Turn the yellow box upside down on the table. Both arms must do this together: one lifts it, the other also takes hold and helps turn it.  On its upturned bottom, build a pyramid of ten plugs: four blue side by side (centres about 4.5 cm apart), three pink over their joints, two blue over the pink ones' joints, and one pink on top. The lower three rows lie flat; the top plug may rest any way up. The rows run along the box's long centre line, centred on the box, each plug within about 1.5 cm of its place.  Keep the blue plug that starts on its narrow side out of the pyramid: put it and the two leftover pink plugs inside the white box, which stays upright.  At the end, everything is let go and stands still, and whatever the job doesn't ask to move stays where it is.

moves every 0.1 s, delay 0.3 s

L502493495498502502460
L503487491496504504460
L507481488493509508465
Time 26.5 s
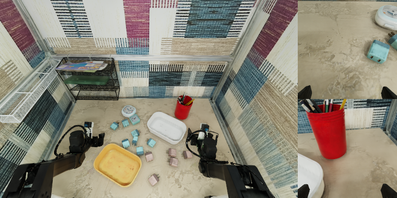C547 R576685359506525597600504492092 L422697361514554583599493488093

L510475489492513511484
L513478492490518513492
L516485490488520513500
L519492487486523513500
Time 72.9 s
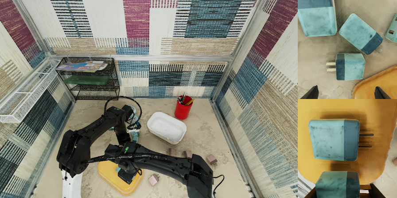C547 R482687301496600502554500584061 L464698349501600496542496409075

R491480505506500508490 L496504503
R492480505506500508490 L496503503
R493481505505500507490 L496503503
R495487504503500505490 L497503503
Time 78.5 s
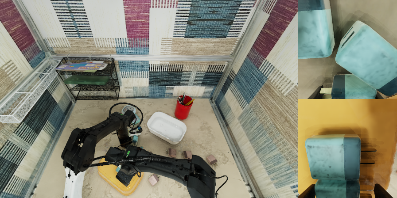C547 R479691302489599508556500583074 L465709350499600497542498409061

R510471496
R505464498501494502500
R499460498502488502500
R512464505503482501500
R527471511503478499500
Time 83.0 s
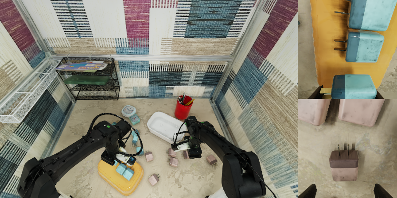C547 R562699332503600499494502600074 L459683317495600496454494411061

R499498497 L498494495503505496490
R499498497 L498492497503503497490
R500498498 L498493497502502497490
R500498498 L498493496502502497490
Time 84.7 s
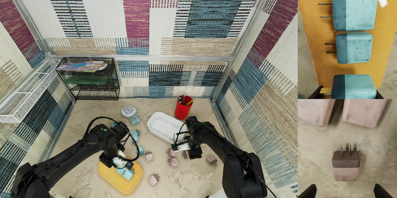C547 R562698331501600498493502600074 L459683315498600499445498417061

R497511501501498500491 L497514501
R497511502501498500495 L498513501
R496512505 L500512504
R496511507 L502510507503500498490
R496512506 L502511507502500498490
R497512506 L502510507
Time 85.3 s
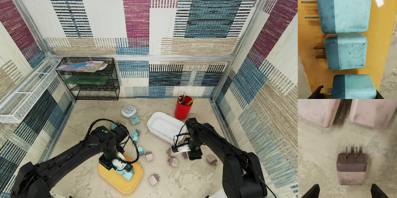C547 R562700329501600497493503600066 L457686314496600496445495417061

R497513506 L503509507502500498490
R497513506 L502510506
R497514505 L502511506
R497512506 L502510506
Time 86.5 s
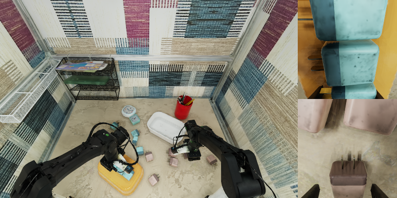C547 R562705330501600499493501600066 L458692314498600498444497417061

L501501502
L500501502
hold
hold
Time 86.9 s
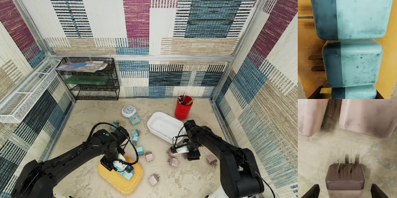C547 R562706331501600499492501600066 L458692315498600498444497417061

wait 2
R500500500500500500460 L500501501501500500515
R500500500500500500460 L500501501501500500515
R500500500500500500460 L500501501501500500514
R500500500500500500460
R500500500500500500460 L499498499
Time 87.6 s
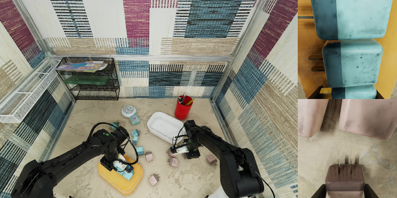C547 R561706331501600499492501600045 L458693315499600498444498417067

R500500500500500500460 L499498499
L495486494
L492474490
R501484494 L496462492500496501500
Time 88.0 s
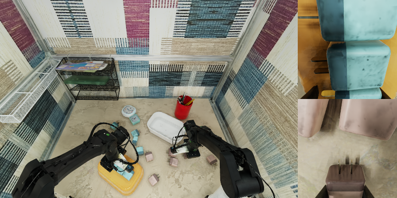C547 R561706331501600499492501600041 L458693315499600498444498417074

R502468487 L502453498501492500500
R500456494500504500490 L512464508502488500500
R498446506501507500490 L516481511500485501500
R495445518502510500490 L519496512498485502500
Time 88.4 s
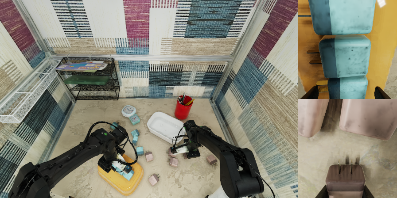C547 R562706330501600498492502600041 L457688314498600498445497416074

R497461511500509500490 L516501509498488502500
R495470510497510500490 L518499511500488501500
R494475513495511499490 L520497513501487500500
R490469524497513500490 L525497517501486500500
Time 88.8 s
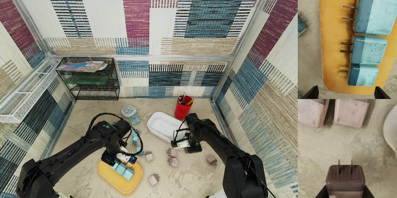C547 R560691334500600503496497600041 L462682319499600498456498410074

R491471521499511500490 L521499513501488500500
R491476522499513500490 L521502513501488500500
R489481523497515500490 L522504513501487500500
R486482531497516499490 L526506517501486500500
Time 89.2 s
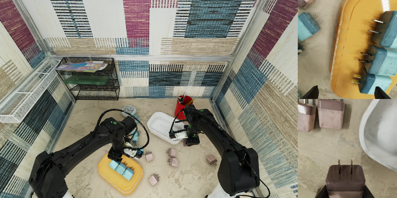C547 R557683343501600501506499600041 L468683323498600498468497405074

R489486523498514500490 L522504514501488500500
R491493522499515500490 L523506515502487500500
R492501523498516499490 L525508517502486499500
R489505534499518499490 L530512520503485499500
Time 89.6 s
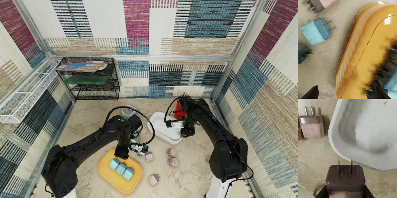C547 R554679352501600500515500599041 L473686327497600497478496403074

R488515536500518500490 L531516521502484499500
R490520531500518500490 L531518520502483499500
R492520527500517500490 L529516519503484499500
R494510521502513500490 L522510513503488499500
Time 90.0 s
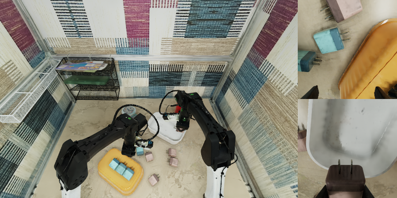C547 R550683364501600499530501595041 L480691332497600496492496400074

R496510513502510500490 L516506507503490499500
R498510506503508500490 L511504504503492499500
R499513506503507500490 L510504503503492499500
R499515505503506500490 L509506503502493499500
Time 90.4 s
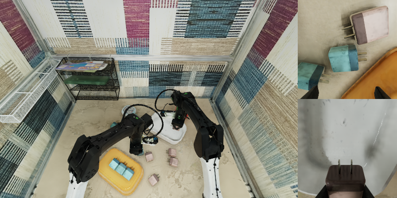C547 R548690369501600496541503591041 L485696336497600496504496400074

R499509508504505500490 L507508501501494500500
R499506508505505500490 L506509500501495500500
R499504508504504500490 L505509499500496501500
R500505506504504500490 L505509498500497501500
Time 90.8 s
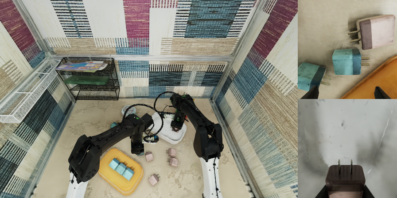C547 R548696369502600495545504589041 L486696337498600498512498401074

R499504506504504500490 L506508499501497501500
R500506505503504500490 L506508499501497500500
R500500506503503500490 L506507499
R500497507504503500490 L505505499
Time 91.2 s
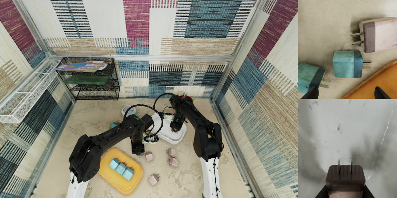C547 R548699369502600496547503588041 L486698337498600497515498401074

R500497505503502500490 L505504499
R500497505503502500490 L505504498
R500496504502502500490 L505504498
R501496503 L504503499
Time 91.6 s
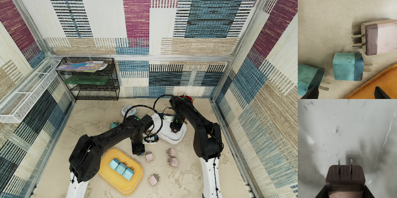C547 R548700369501600496548502588041 L486699337498600498517498401074

R501496503 L502503499
R500496503
R500496503
R500496503
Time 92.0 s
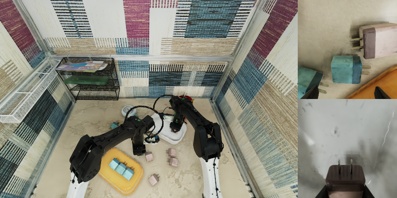C547 R548700370501600497549502587041 L488699336498600498517498401074

R500496502
R500496502
R500496502
R500496502
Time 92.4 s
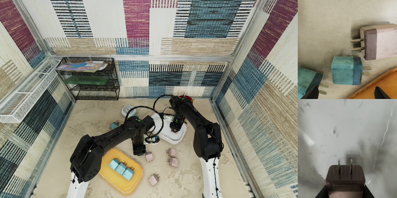C547 R548700370502600497550502587041 L488700336498600498517498402074

R500497502
R500497502
R500498501
R500498501
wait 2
R501503500 L503502500500500500483
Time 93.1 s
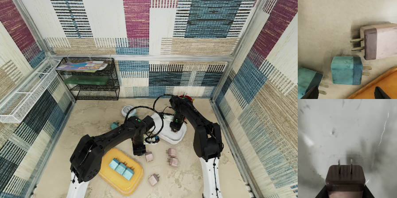C547 R548700370502600498550501587041 L488700336498600498517498402074

R501507500 L505504501500500500483
R501511499 L505508501500500500491
R501514498 L504509502
R502513496 L503507503
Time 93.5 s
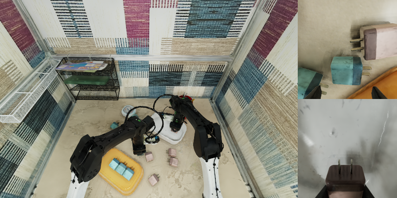C547 R548700371501600498550501587041 L488700336498600498517498401063

R502511496 L501507502
R502511496 L501508502
R502513495 L501510501
R502512495 L501510502
